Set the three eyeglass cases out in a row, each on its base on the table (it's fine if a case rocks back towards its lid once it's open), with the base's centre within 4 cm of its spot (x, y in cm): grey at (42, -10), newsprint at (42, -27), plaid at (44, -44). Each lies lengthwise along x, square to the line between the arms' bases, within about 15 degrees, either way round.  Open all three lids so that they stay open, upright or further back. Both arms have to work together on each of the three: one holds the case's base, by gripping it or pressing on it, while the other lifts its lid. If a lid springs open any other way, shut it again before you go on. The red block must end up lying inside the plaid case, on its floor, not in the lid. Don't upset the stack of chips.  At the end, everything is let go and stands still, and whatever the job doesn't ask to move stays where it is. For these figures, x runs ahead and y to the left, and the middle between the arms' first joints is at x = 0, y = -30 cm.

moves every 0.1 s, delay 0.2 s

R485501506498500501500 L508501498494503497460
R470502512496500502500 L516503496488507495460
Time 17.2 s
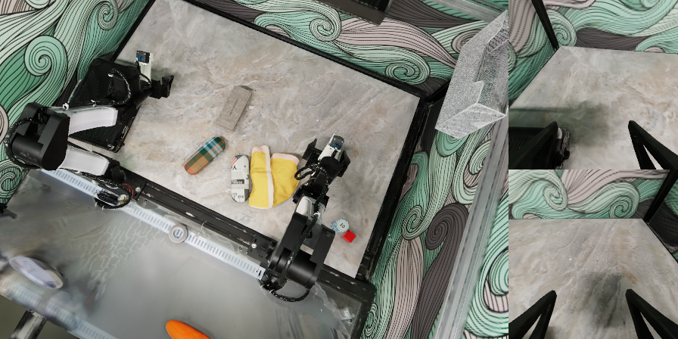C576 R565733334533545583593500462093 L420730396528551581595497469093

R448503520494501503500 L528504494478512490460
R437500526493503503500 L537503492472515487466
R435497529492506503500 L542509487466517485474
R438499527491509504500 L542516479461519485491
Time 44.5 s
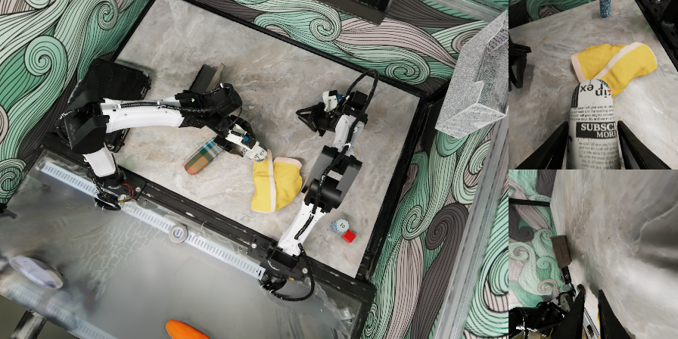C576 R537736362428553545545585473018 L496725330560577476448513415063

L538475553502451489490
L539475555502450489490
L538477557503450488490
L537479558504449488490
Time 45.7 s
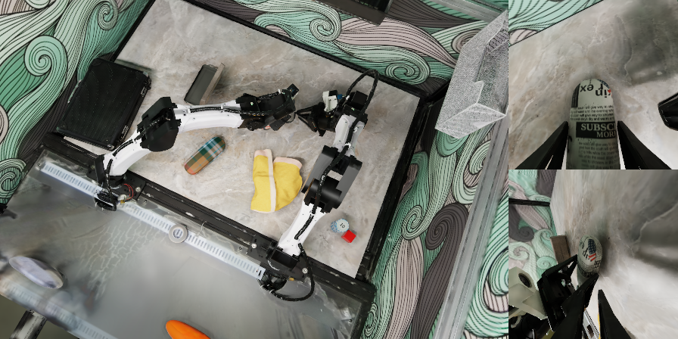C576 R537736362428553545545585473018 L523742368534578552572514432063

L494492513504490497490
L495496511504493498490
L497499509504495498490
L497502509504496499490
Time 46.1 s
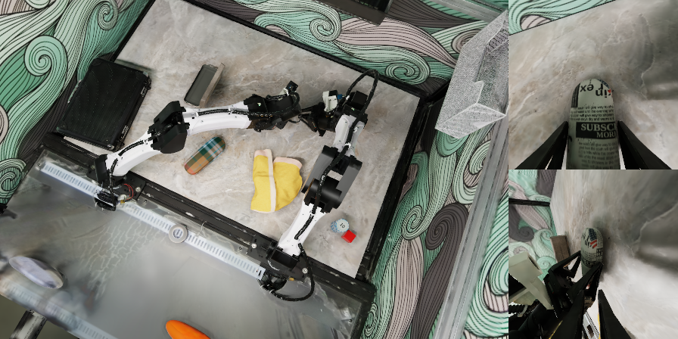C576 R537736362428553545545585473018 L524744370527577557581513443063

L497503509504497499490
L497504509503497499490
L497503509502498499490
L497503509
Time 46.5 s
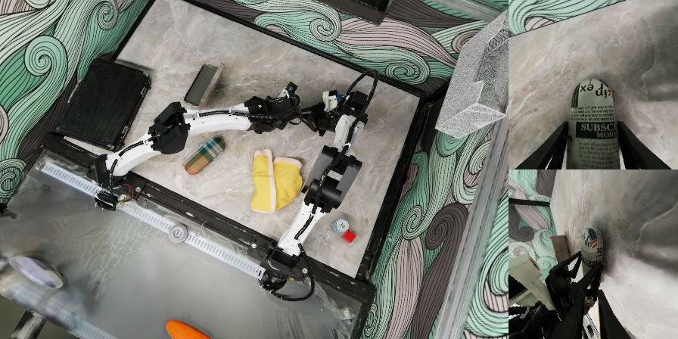C576 R537736362428553545545585473018 L524744370527576560582514445063

L497503509
L496503509
L496503509
L496503509
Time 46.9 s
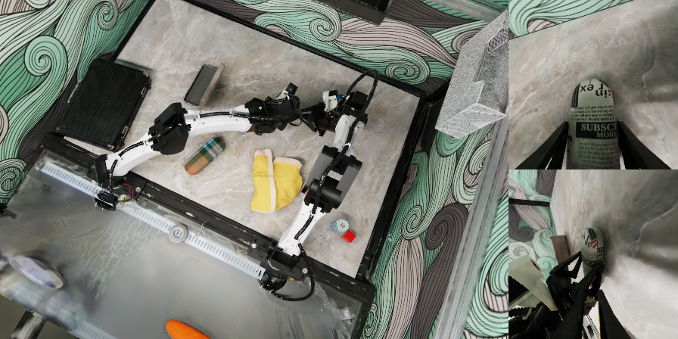C576 R537736362428553545545585473018 L525744370527574561583515446063

L496502509
L496502509
L496502509499499499517
L496502509499499499517
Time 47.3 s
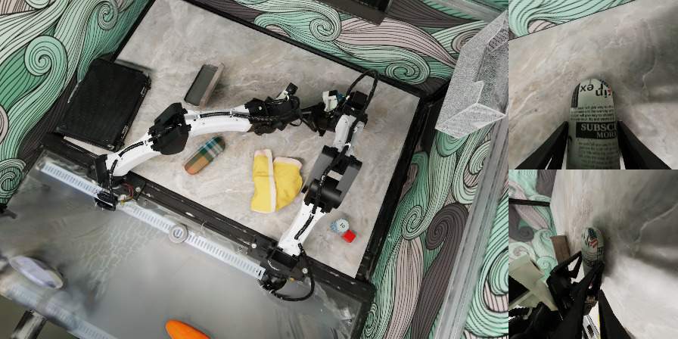C576 R537736362428553545545585473018 L525744370527574562583515446063

L496501508499499499514
L500496505
R499501498 L500496503
R499501498 L499496503
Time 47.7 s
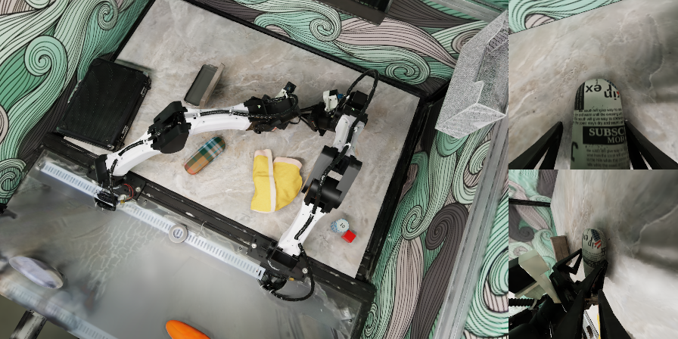C576 R537736362428553545545585473018 L524746371527575560583513446078

R494512499 L496494496500499498500
R489524501499501501500 L493492490498500496500
R486532501 L489489479496500492500
R486536502 L487485470494501490500
R487527505 L488485465494501491500
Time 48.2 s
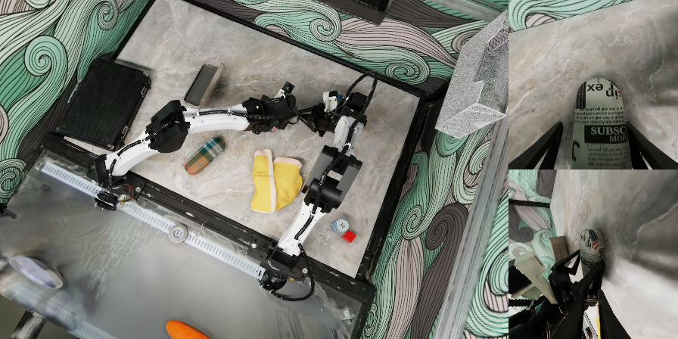C576 R537739362428552546545585472018 L522746371529575560584510447078

R490519506 L494484465496501492500
R494510505 L501485470498501493500
R496506503 L505484474499502494500
R496506501 L507484481500502494500
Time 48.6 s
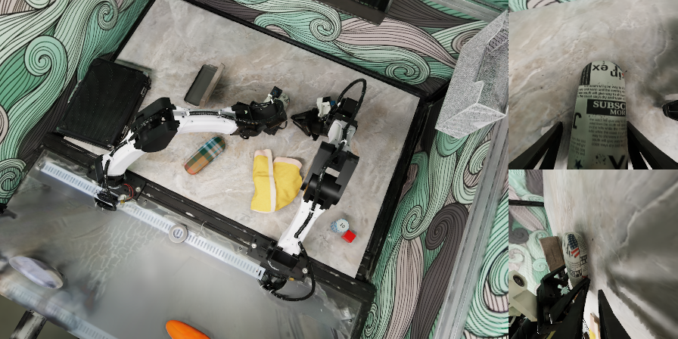C576 R534747362428552546544585471018 L515747365530577556585505448078

R495506500 L507484486500502495500
R495506499 L508484488500502496500
R495506498 L508483488500502496500
R495506498 L508483488500502497500
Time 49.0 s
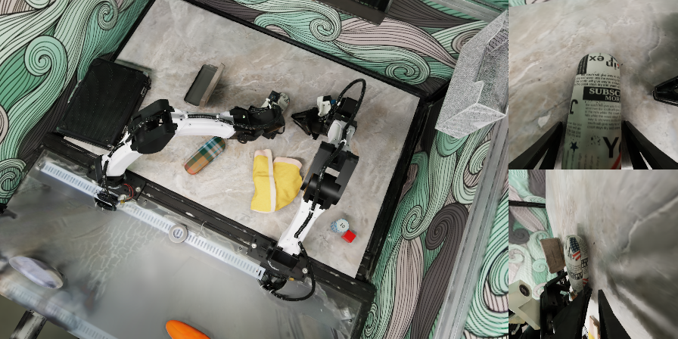C576 R534747363428552547544585473018 L514747362532576556585503448078

R497504499 L508483488500502497500
R499502500 L507484490500502497500
L506484495501501496500
L505486501501499496500
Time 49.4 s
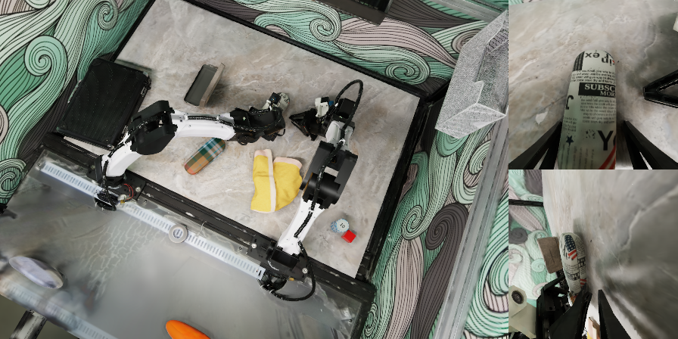C576 R533748363428552546544585472018 L515747359533577555584503446078

L504490504501499497500
L503495503
L502497503
L502497503
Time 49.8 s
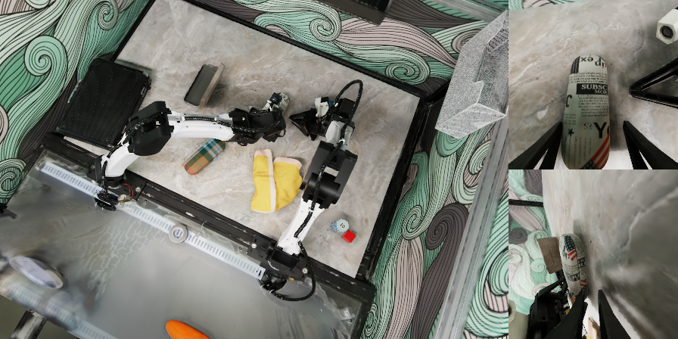C576 R533748363428552546544585472018 L515744358535576555584501446078

L502497503
L503497502
L503498501
L502499501
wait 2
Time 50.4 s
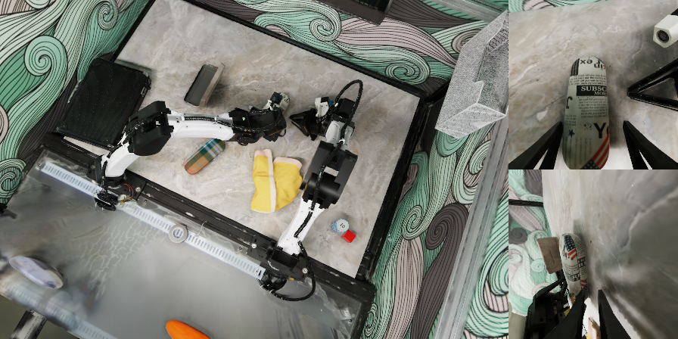C576 R533748363428552546544585472018 L516743358535576555584500446078

hold
R496500503 L496502503
R491500506 L493502505
R491500505 L493502504
R493500504 L493502503
R498499502 L493502502
R501499502 L493502501
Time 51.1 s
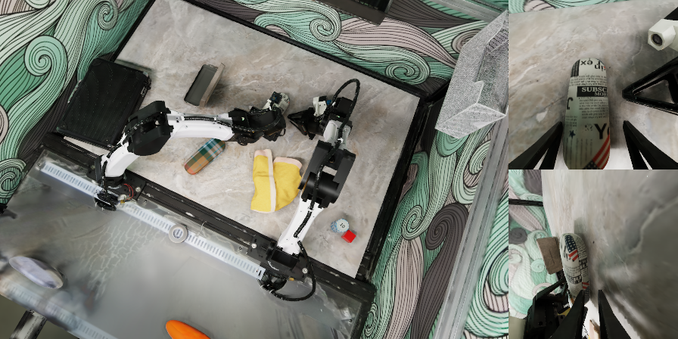C576 R531749364428552545544585472018 L516743359536575555584499446078

R501499502 L493503501
R501499502 L492503501
R501499502 L494503501
L496502501
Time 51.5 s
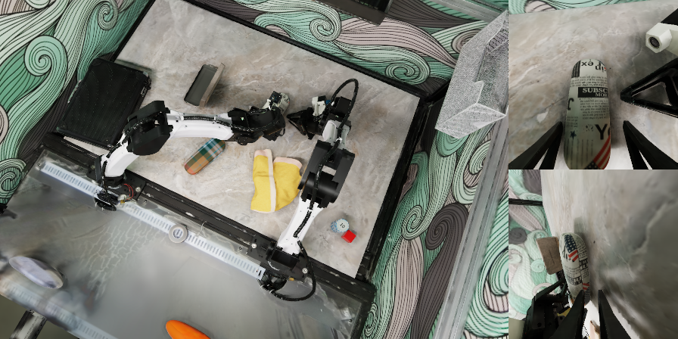C576 R531749364428552545544585471018 L516743359536575555584499446078

L498501499
L499501499
hold
hold
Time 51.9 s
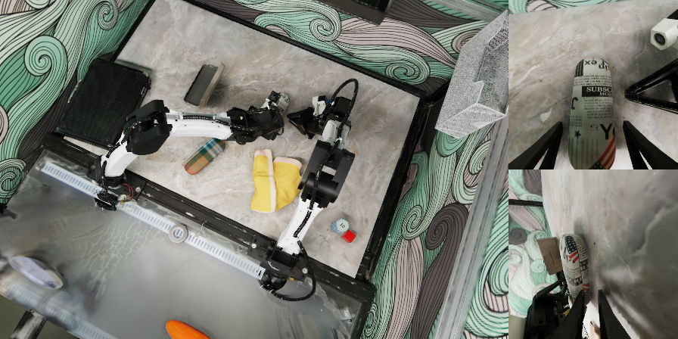C576 R531749364428553546544585472018 L515743360536575556584500446078

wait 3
L500501499500500500464
L500501499500500500464
L500501499500500500480
L500501499500500500483
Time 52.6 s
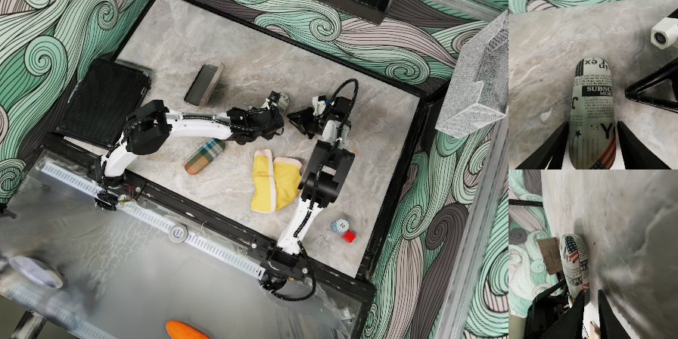C576 R531749364428553546544585472018 L515743360536575555584500446061

L500501499500500500483
L500501499500500500483
R493499505
R486499510
R482499512 L500500499
R482499512 L501500499500501500490
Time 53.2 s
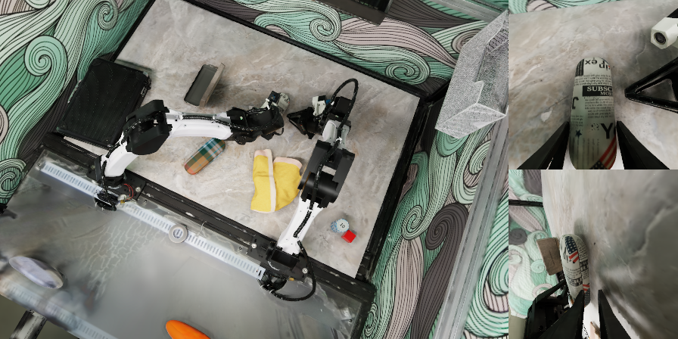C576 R530749365428553546544585471018 L515743360535575555584500446060

R487499511 L502500499500502500490
R489500510 L504500498499503500490
R488500510 L505500497499504500490
R487500509 L507500496499506499490
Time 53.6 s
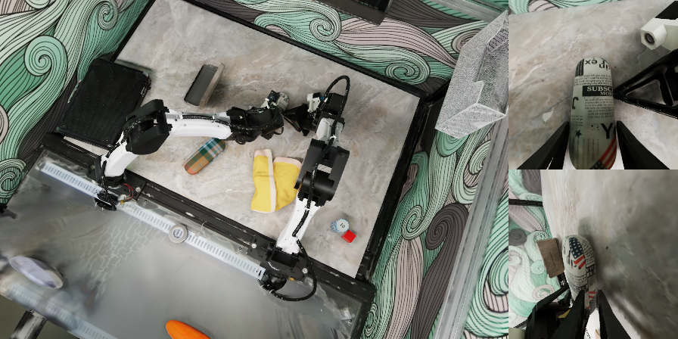C576 R526748367428553546544585470018 L514743360535575556584501446060

R486500508 L508499494496507495490
R486500508 L509497493494507490490
R487500507 L510494492489507484490
R489500506 L511491492485507478490
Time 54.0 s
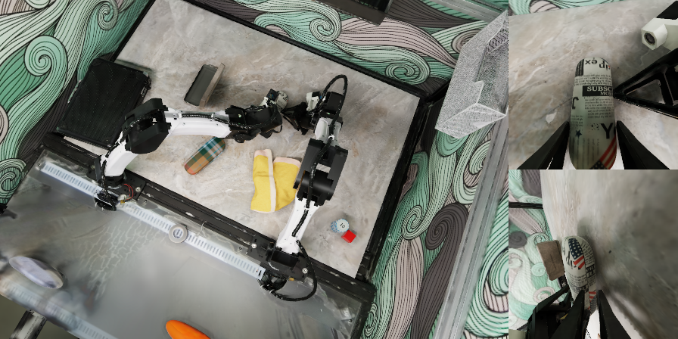C576 R525748368429553546543585469018 L513743361536575556584500446060

R491501504 L512487492480507471490
R492502504 L513484492477506465490
R493503503500499498500 L513482492474505462490
R495502502 L514480493474504460490
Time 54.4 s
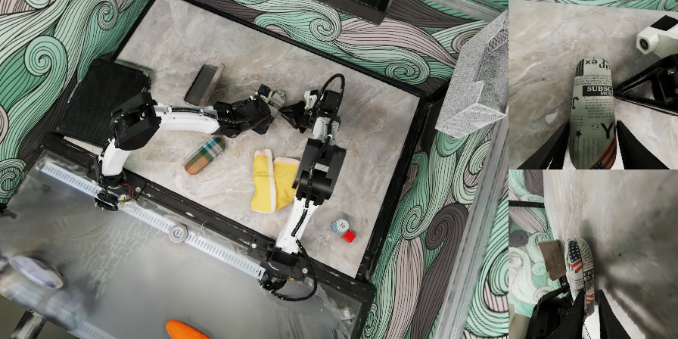C576 R523748369428552546543585471018 L510742362549574546581480445060

R497500502497500494500 L513480494474504460490
R497499502495500490500 L512479494475503461490
R497498501492500485500 L510481495477503463490
R497498498489499482500 L509483495478502464490
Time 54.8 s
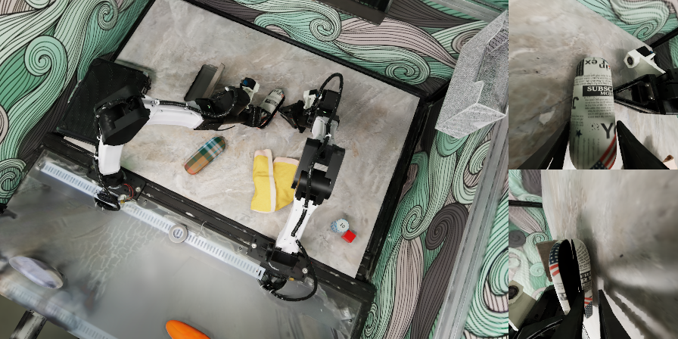C576 R523748370430555546546584470018 L508739364571563532570444455060

R497499495487499480500 L508485495482502469490
R498499493486498479500 L507487495485501473490
R505502491487499480500 L507492497489501479490
R507503490487500482500 L508494497492501483490
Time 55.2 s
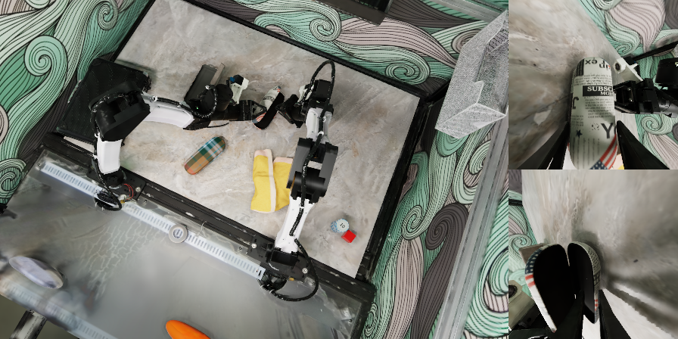C576 R521748372440570540559572463018 L506737365586545524551419471060

R508506490489500487500 L509495497495502486490
R507508490490500490500 L508495498497503489490
R506507490493500494500 L508497498498503491490
R505506491495500497500 L507499497499503494490
